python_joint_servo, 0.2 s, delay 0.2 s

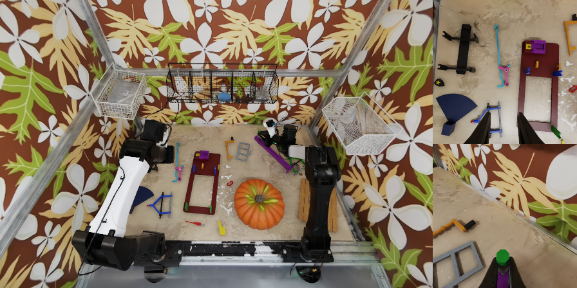R joints 1 132 83 25 -39 -18, 588 -191 97, 70 63 -33, 68 -73 3, 11. L joints -8 74 82 -66 -4 -7, 309 273 270, 52 0 -86, 0 -100 0, 30. Camera -118 66 881, 63 0 -78, 0 -100 0
right.servo_j([0.017, 2.296, 1.442, 0.430, -0.672, -0.315])
right.gripper.move(0.011)
left.servo_j([-0.140, 1.292, 1.423, -1.147, -0.069, -0.127])
left.gripper.move(0.030)

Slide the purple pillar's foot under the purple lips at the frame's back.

right.servo_j([0.010, 2.331, 1.459, 0.403, -0.701, -0.313])
right.gripper.move(0.000)
